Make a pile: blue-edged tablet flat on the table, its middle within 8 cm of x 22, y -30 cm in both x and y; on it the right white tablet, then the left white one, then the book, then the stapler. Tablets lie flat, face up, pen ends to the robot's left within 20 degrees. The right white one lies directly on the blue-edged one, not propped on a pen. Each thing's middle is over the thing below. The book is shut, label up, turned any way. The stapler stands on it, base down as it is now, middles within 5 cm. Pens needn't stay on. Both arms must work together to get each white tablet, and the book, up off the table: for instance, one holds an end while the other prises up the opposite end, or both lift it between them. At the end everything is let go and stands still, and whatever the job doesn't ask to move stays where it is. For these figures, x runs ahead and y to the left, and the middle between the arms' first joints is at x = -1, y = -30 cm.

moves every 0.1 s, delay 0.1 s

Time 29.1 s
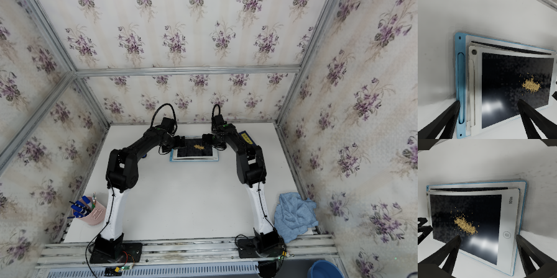C551 R502715410466589530594532510091 L456716408528590534595468506091

R524490484496508498500 L470492487497504502500
R522493493499507497500 L475500489498502502500
R520497499501507497500 L479505491498500503500
R519499501501506496500 L480506494499499503500
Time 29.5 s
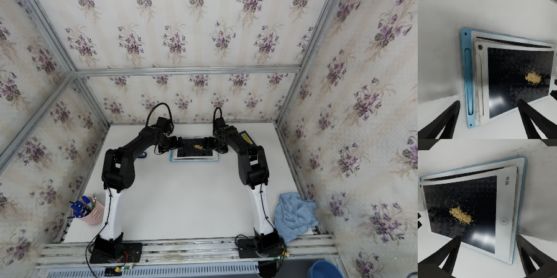C551 R504716405466590526594534506091 L453716406531590530594467502091

R518500501501506496500 L481502499501498503500
R518503501500505496500 L481502500501498503500
R518505501500505496500 L481502500501498503500
R518507500500505496500 L480502500501498503500
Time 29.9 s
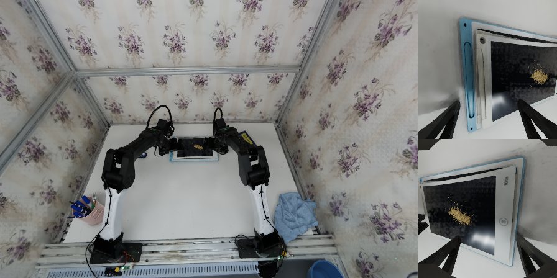C551 R504716405465590528594534506091 L453719405531590529594467502091

R518509499499505496500 L480504499500498503500
R518510498498505495500 L480505498500498503500
R518510498498505495500 L480504498500498503500
R518510498498505495500 L480504497499498503500
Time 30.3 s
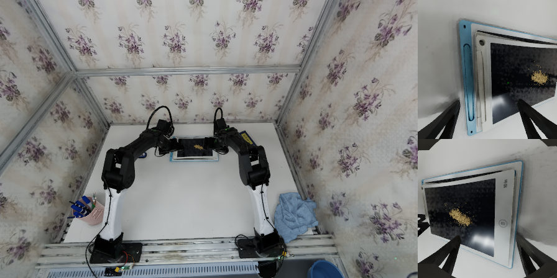C551 R504716406465589529594535506091 L453719405532590530594466501091

R518511498497505495500 L480504497499498504500
R518510497497505495500 L479504497498498504500
R518510496497505495500 L479505497498498504500
R517510496497505495500 L479505497498498504500
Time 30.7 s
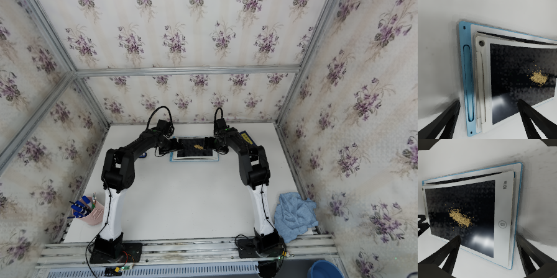C551 R504717406465589530593535506091 L453719406532590531594466501091

R515510495496504495500 L480504496498498504500
R514509495496504495500 L482504496498498504500
R514509495496503495500 L484505496498498504500
R514509495496503495500 L486504496498498504500
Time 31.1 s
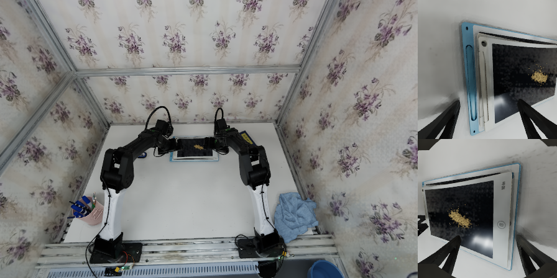C551 R504717406465588531593535506091 L452719406533589531594466500091

R514509495496503495500 L489504497498498503500
R513509495496503495500 L494504496498498502500
R513509495496503495500 L497503496
R513509495496503495500 L498503496
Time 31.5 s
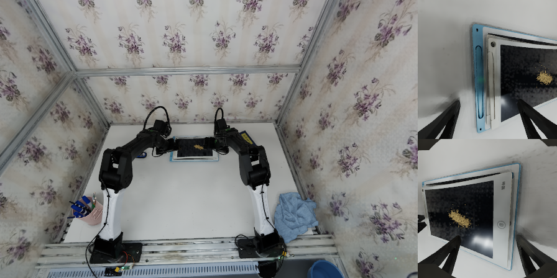C551 R504717406465588531593535506091 L449719406530590531595468501091

R513509495496503495500 L499503497
R513509495496503495500 L499503497
R513509495496503495500 L500503497
R513509495496503496500 L500502498
R508505498498502498500 L500502498
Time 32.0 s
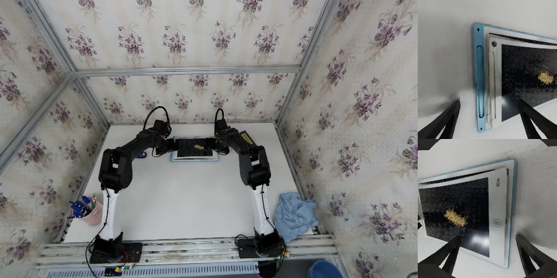C551 R506718405468590529594533503091 L449719405530590531595468502091

R503502499 L500502499
R503502499 L500502499
R503502499 L500502499
R503502499
R503502499
R503502499
R498502501 L506501501
R494502503 L512501503
R490502503 L517501503
R484501503 L523500504
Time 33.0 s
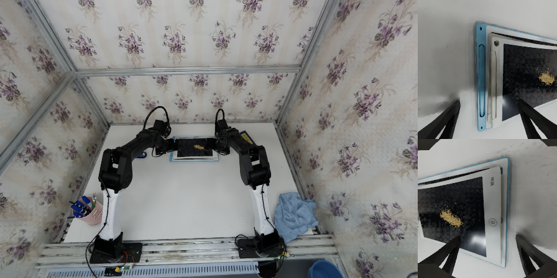C551 R507718405469591529595532501090 L448719405528591530595469504091

R480500502500499502500 L526500506501502497500
R479500503501498503500 L529499506502503495500
R478500503501498504500 L527499507502504495500
R476498502502497505500 L527498507503504494500
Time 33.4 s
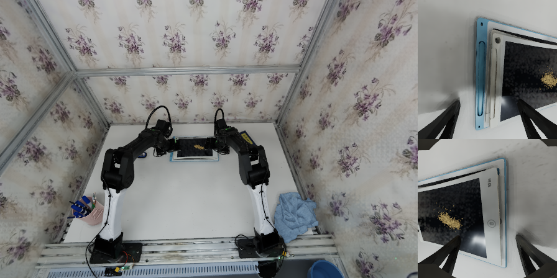C551 R507719406472592529595530498090 L449720404525592529596471507091

R473498502502496505500 L528497507503504493500
R471497502502496506500 L530496507503504493500
R468496502502495507500 L532496507504504492500
R466495502502495508500 L534495507504505492500
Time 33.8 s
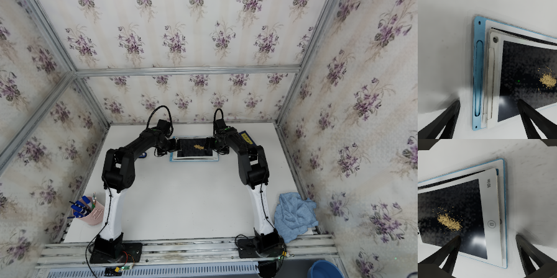C551 R507719406473592529596529496090 L451720404525592529595471508091

R467495502502495508500 L531495508504505492500
R469495501502495508500 L528495509504505492500
R471495501502494508500 L525495510504505493500
R472495501502494507500 L524496510504505493500
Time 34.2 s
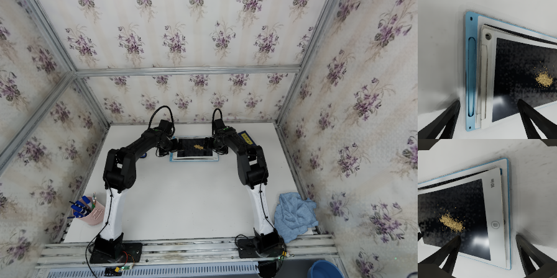C551 R506719406473592529595529495090 L453720404527592528595470509091

R472495501502494507500 L523496509505505494500
R472495501502494507500 L523496509505505494500
R475496501502495507500 L520496508505505494500
R478496501502495507500 L517496508504504495500
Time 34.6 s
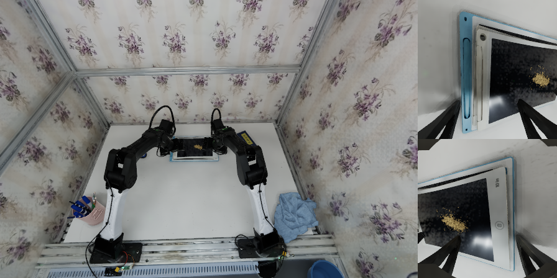C551 R504719406473592529595530496091 L454719404528592528595469508091

R478496501502495507500 L516496508504504495500
R477495497502495507500 L516495504504504495500
R477494493501495507500 L515495500505504495500
R476494487501495507500 L514495494505504495500
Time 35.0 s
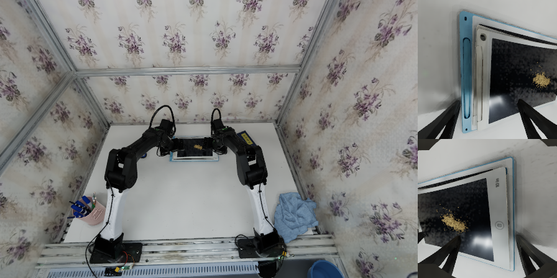C551 R504719406473592529595530496091 L454719404528592528595469508091

R475495481501495507500 L512495488505504495500
R473495473501495507500 L511496480503504495500
R472495466499495506500 L509496473501504496500
R470495460497495506500 L508497466499504497500
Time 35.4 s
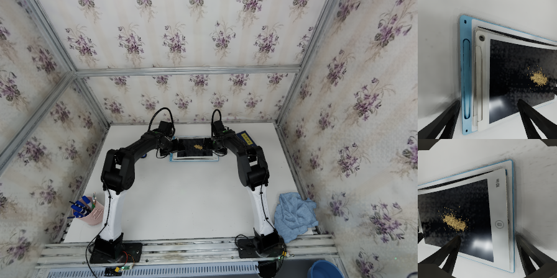C551 R504718406472590534595530497091 L454719404529590533594467506091

R469495456495495507500 L508497462497504497500
R469495455495495507500 L508497460496503497500
R470495455495495507500 L508498459496503497500
R470495455494495507500 L508498458496503497500
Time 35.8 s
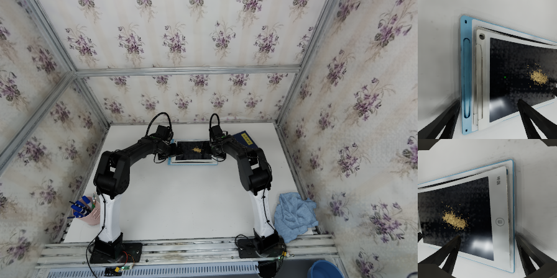C551 R502719398473590536596529498091 L453719397529589535594467505091

R471496454494495508500 L508498458496503497500
R471496454494495508500 L509498459496503496500
R471496454494495508500 L509497459496503496500
R471496454494494508500 L508497458496504496500
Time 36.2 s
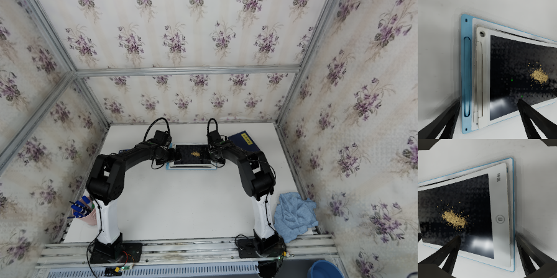C551 R501719390474590536596529497091 L451719389529589535595468505091

R471496454494494508500 L508497458495504496500
R471496454494494508500 L509498458495504496500
R471496454494494508500 L509497459496504495500
R471496454494495509500 L509497458496503495500
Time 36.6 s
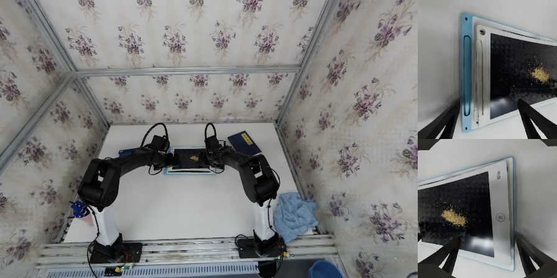C551 R499719382475590536596528497091 L450719381528589535595468504091

R471496453494495509500 L509497458496503495500
R471495453494495509500 L509497458496503495500
R471496454494494509500 L509497459496504495500
R471495454494494509500 L509497459496504495500
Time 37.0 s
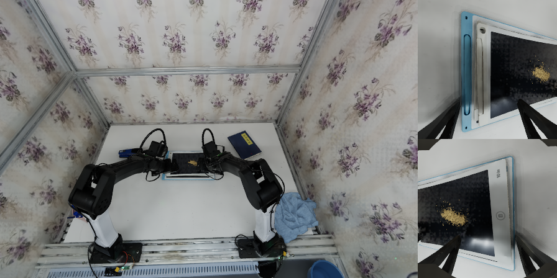C551 R498719374476590537596527497091 L448719372528590535595469505091

R472495455494494510500 L509497460496504494500
R472495454494495510500 L510497459496504494500
R472495454493495510500 L509496460496504494500
R471495455494495510500 L509496460496504494500
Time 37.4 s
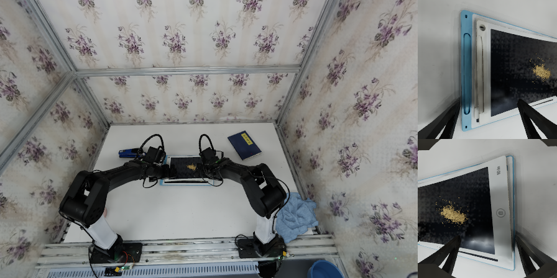C551 R496719365476590537596527497091 L447719364527590534595469504091

R471495455493495510500 L509496460497504494500
R472495455494494511500 L509496460497504494500
R472494455493494511500 L509496460497504494500
R472494454493495511500 L510496462497504493500
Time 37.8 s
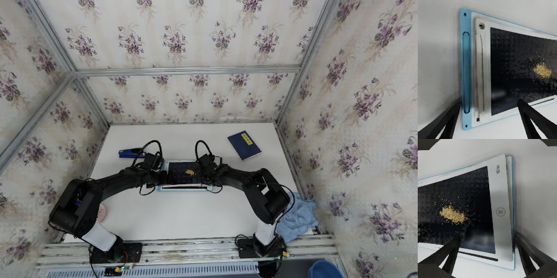C551 R495719358477590537597526497091 L445719356527590534595470504091

R471494455493495511500 L509496462497503493500
R471494455493495512500 L509495463497503493500
R471494455493495512500 L509496462497503493500
R471494455493495512500 L509495463497504493500
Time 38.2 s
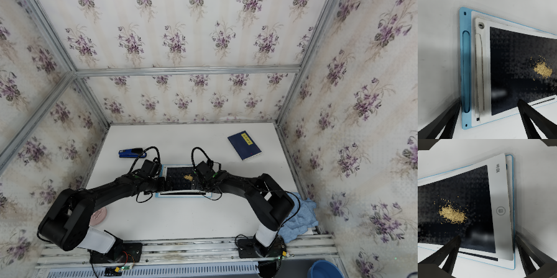C551 R493719349478590537597525497091 L444719347526590534596471504091

R471494456493495512500 L509495464497504492500
R473493464493495513500 L510495472497504492500
R473493466493495513500 L511495475498503492500
R474493468493495513500 L512495477498503492500
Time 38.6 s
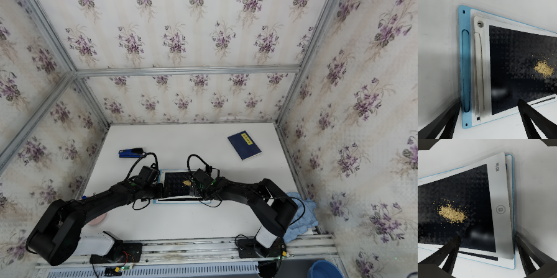C551 R492719342479590538597524497091 L443719340526591533596471504091

R473493467493495513500 L511495477498503492500
R473493469493495513500 L511495479498504492500
R473493471493495513500 L511495480498504492500
R474493471493495513500 L511495481498504492500
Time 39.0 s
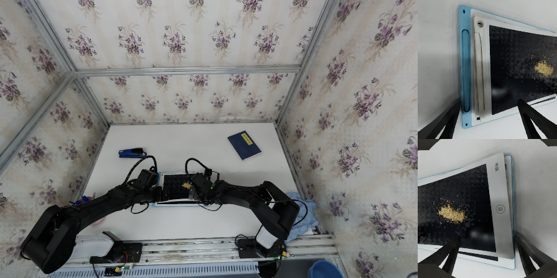C551 R492719339479590538597524497091 L443719336526591533596471504091

R473493471493494513500 L511495480498504492500
R473493471492494514500 L511495481498503492500
R474493475492494514500 L512495484498503492500
R474493477492494514500 L512495487498503492500
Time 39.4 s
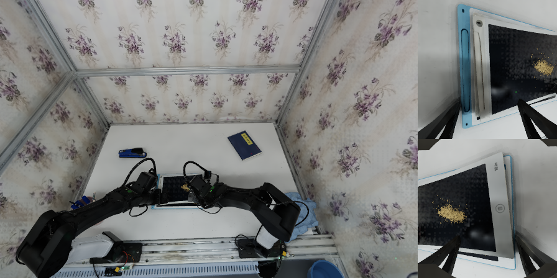C551 R491719336480590539597523497091 L442719333526591533596471504091

R474493478492494514500 L512495490499503492500
R474493478492494514500 L512495490499503492500
R474493478492494514500 L512495490499503492500
R474493479492494513500 L512495491499503492500
R475493479492494513500 L512495492499503493500
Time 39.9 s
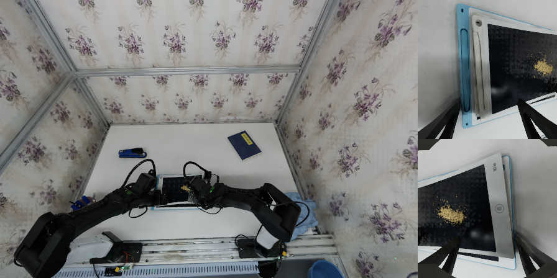C551 R491719336479590539597524497091 L442719332526591533595471504091

R475493479492494513500 L512495494499504493500
R474493479492494513500 L512495494499504493500
R490495488492490510500 L504497497499500496500
R506497498492487507500 L496499501499497499500
R511497497492487507500 L491499500499497499500
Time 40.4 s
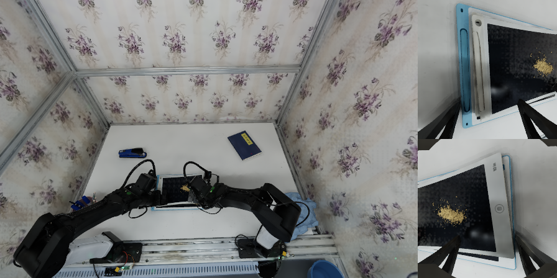C551 R491719335478590537597525498091 L442719332526591533595471504091

R514497496495490506500 L486498500499497499500
R514494494498493502500 L485493498
R516490495499495500500 L482489498
R517481503501496498500 L489481499501498502500
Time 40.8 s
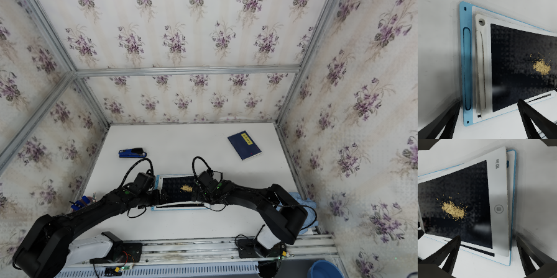C551 R493718335469591529595532504091 L441719331529591531594467507091

R516472512503496498500 L497475501502497502500
R516462529507495499500 L510469504503496501492
R514453544511494501500 L519465506504494500492
R518452558513492501500 L526467506504491500491
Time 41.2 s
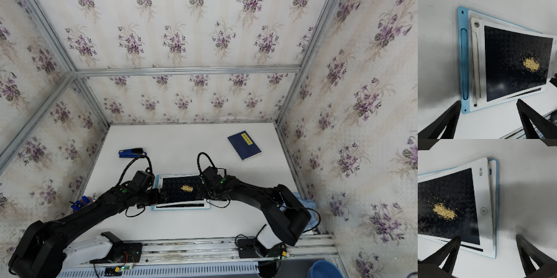C551 R500715339473593527596527504091 L444713330531590529593465507086

R522456563514490499500 L529471508504487501495
R525465567513489498500 L531477510504485501493
R526473567513488496500 L531482512505483501495
R526477568513487496500 L531484514506482501493
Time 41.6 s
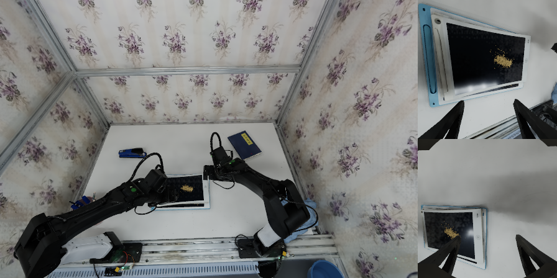C551 R508706360474590535597525508091 L459705329534589530592462509076

R525476570514487497500 L532484516507482500495
R524476572515487497500 L534484519508482499494
R524478573515487497500 L535484520508483498500
R524480573515488497500 L537485520509483498494
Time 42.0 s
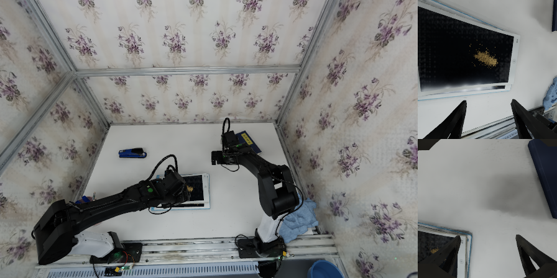C551 R517705382475588540597520516091 L472704329531589532591462518069

R525482574515488497500 L539486520509484497495
R526483574516488497500 L539488520509484497500
R526484574516489497500 L539490520509484497500
R526487573516489496500 L538492520510484497500
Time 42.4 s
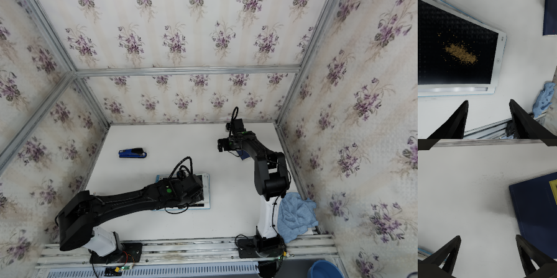C551 R525705402475585546596515523091 L486703329530588535588460525064

R526489573516489496500 L539493520510484497500
R526493570515489496500 L537495520510484497500
R526497568514490496500 L537497521509485497500
R523500558513490496500 L530499520509486497500
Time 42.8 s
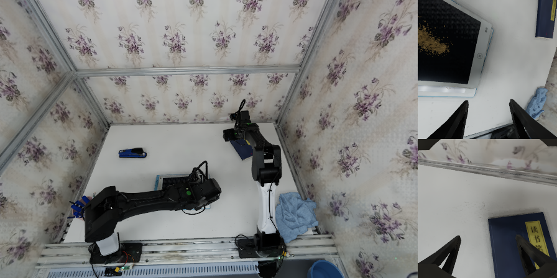C551 R535709428475580554594508532091 L503705330529587541584456533064

R519502549512491497500 L524500519509487498500
R513502534510492498500 L514499518509488499500
R509498527509493498500 L510498518509489499500
R504496516507494499500 L503494518508491499500
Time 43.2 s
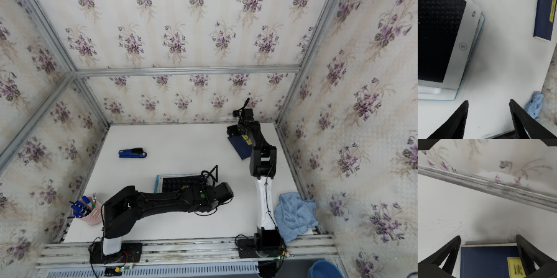C551 R541716442474577558593503537091 L512708331528585543580454538064

R502494511507495499500 L498492518508493500500
R501493507506496500500 L496489518508494500500
R501493507507497500500 L496489517508495501500
R501494508507498501500 L495489517508495501500
